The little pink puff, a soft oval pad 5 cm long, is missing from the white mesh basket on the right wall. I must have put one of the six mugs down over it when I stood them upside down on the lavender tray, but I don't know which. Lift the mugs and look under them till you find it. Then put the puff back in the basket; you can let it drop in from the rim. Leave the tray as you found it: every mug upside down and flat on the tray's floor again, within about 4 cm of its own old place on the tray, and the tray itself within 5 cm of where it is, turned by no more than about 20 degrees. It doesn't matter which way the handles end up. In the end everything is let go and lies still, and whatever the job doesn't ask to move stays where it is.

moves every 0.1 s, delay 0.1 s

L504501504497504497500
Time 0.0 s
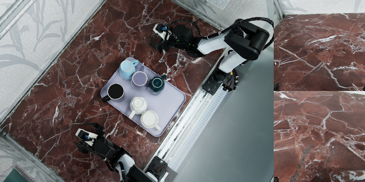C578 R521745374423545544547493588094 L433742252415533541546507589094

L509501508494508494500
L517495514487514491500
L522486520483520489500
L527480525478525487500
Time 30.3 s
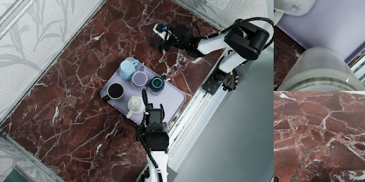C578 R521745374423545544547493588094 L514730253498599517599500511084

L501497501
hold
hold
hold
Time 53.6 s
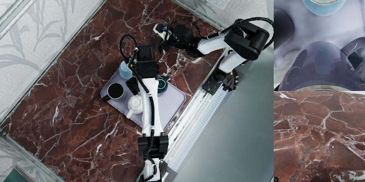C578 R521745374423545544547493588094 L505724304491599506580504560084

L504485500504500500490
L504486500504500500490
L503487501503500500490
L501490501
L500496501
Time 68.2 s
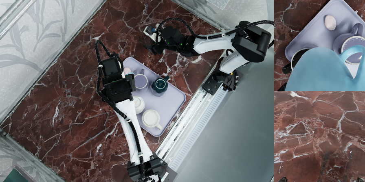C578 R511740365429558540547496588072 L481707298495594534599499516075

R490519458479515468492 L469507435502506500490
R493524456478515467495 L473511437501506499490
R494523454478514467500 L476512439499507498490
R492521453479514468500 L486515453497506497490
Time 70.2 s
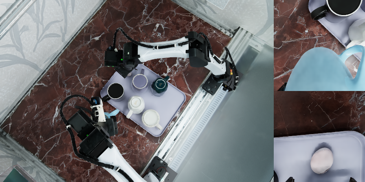C578 R486743329484598513567501574060 L466709261497594533599498514075

hold
R499500502
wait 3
R499508501
R499515501499500500500
R497529501
R497541500499500501500
R497541500
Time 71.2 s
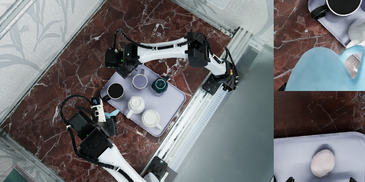C578 R486747329484598513567501574060 L466709261497594533599498514075

R497535500498500501500
R496521501499500502500
R498513501499500501500
R500509501
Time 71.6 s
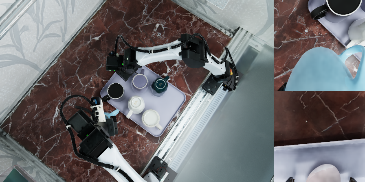C578 R486757329485598513567500574060 L466709261497594533599498514075

R501507501
R501507501
R502507500
R502507500
R502507500
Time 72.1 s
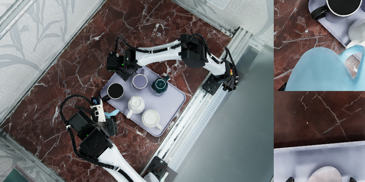C578 R486757329485598513567501574060 L466709261497594533599498514075

R502506501
R501504500
R501504500
R502504499
R502504499
R502504499500500499464
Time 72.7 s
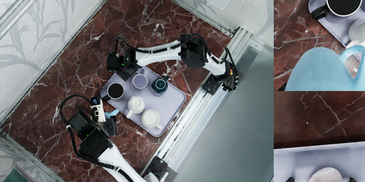C578 R486758329484598512567501574060 L466709261497594533599498514075

R502504499500500499464
R504504501501500499480
R505503502501500498494
R505503502501500498494
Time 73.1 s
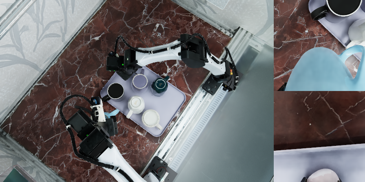C578 R485758328483598512567502574031 L466709261497594533599498514075

R505503501500500498494
R505502501500500498504
R505502501
R506494501
R507485500
R510469500500500496500
R511452500500500496500
R509434501501500496500
R507424501
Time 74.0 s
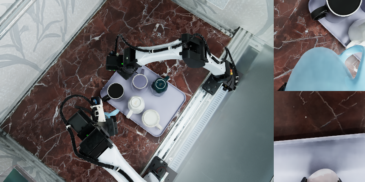C578 R487751328487598512567500574031 L466709261497594533599498514075

R509423501
R513428501501500496500
R511444501501500497500
R508461501501500499500
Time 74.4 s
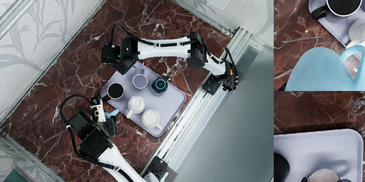C578 R484731329482598512567503574031 L466709261497594533599498514075

R512484502501500496500
R512494502500500495500
R507494502
R504492501
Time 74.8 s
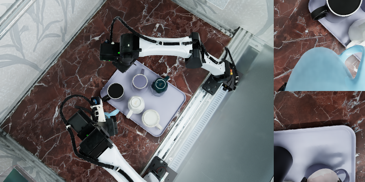C578 R485726328485598512567502574031 L466709261497594533599498514075

R503490500
R503490500
R502492501
R501493501
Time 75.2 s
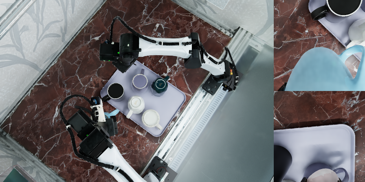C578 R486725328485598512567501574031 L466709261497594533599498514075

R501495501
R501497500
R500497500
R500497500
R500497501
R500497501
R500497500
R500497500
R500497500
R500497501
R500497500
R500497500
R500498500
R500498500
R500498500
R500498500
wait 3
R501492505502501503500
R503486509503502505500
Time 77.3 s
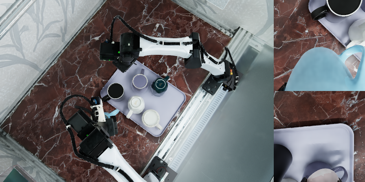C578 R486724328485598512567501575031 L466709261497594533599498514075

R511473519506505509500 L500500505
R514463528509507513500 L501500511500499501490
R524457538511510514500 L504497525
R529453543513511514500 L508496538500498502490
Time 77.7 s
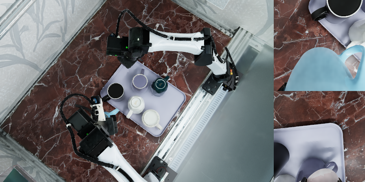C578 R492715333479596516569503573031 L466709263497595533599499514075

R536457544514512512500 L512494555500497502490
R538461544515512510500 L515495565501496502490
R541465543515512508500 L518498572501495501490
R541467544515512507500 L520502573500494500490
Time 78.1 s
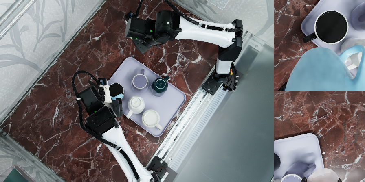C578 R505698345468590531576505565031 L471707281496595532599500511075

R543467544515512506500 L520509572500493500490
R544467545515511506500 L521515569499493500490
R545468544516511505500 L521526564499494500490
R546469544516511504500 L519532563500495501490
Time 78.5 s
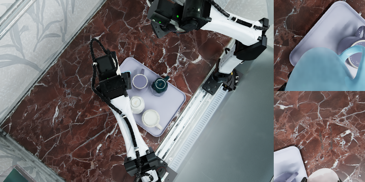C578 R521685358465582546583504556031 L479710307496594533599500511075

R546469544516511504500 L515543556501495501490
R545469544516511503500 L510548552504495502490
R545469544515511503500 L505550539505496502490
R543469544515511503500 L502549531505496502490
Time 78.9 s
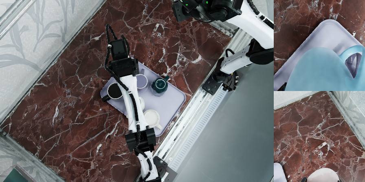C578 R540673371467572562589503545031 L487725324497595532599499512075

R541469543514509504500 L499544520504497502490
R538469542514507504500 L498539515504498502490
R533469540513506505500 L498529506502498501490
R528469538513504505500 L500521500501499500490
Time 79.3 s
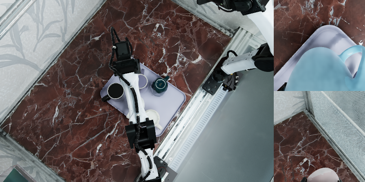C578 R558662384474560575595502531031 L488739327497595532599499513075

R516480531509502502500 L499510501
R508489525506501501500 L499505501
R497494517503498501500 L499500503
R491496512502497501500 L499499502
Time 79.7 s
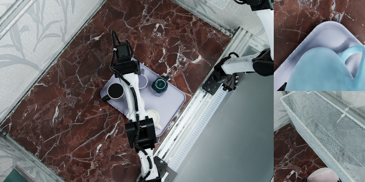C578 R569657391480555581597500524031 L488743327497595531599499513075

R489496511502497502500
R488496510502498502500
R489496510502498503500
R489496511502499503500
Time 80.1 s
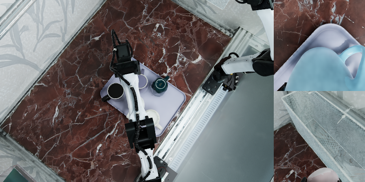C578 R569657391479555581597499526031 L488743328497595532599499514075

R490497510502499502500
R492499508
R495500505
R498499501
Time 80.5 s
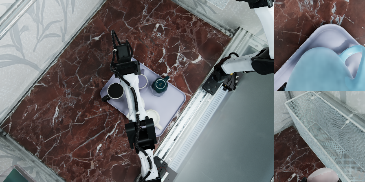C578 R567656394477553582596501526031 L488743328497594533599499514075

R500500500
hold
R501502500
hold
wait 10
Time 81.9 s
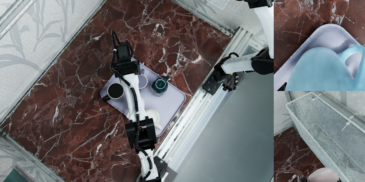C578 R566656394477553582596501527030 L488743328497594533599499514075

hold
hold
R502501506499499500500 L500499500500500500519
R504501513497498500500 L500499500500500500519
R511504529495497500500 L500499501500500500515
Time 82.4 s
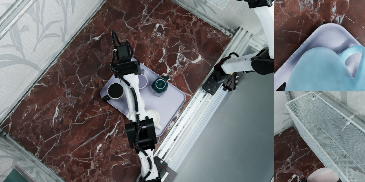C578 R567656395477553581596501527030 L488743327496594533599499514085

R515506542494495500500 L500503500
R516510544495494500500 L500501498497500499500
R512510540496493500500 L501495495496500499500
R507508529498494500500 L502479492494500499500
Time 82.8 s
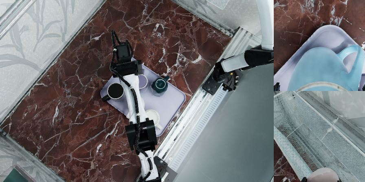C578 R576661408481560578597502523030 L488740327496594534599499514093

R505504522499495500500 L503468488492500498500
R501499512501496500500 L499464483494501498500
R498494506502497501500 L495473476494501498500
R498491503503498501500 L494500473492501498500
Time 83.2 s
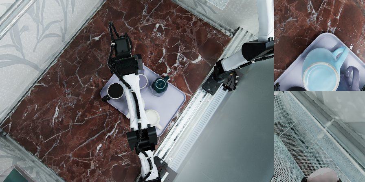C578 R578665414479564574597502526030 L488723328495593537599499514093

R498491503503499501500 L489505477495500499500
R498492503503499501500 L491504486
R499492503 L494503494
R499493503 L498503502
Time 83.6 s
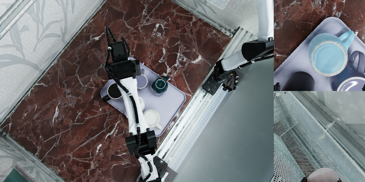C578 R578664415478563575596501527030 L485723320495595532599500515093

R499495502 L499505502
L499505501
L499505501
R500502500 L500505501
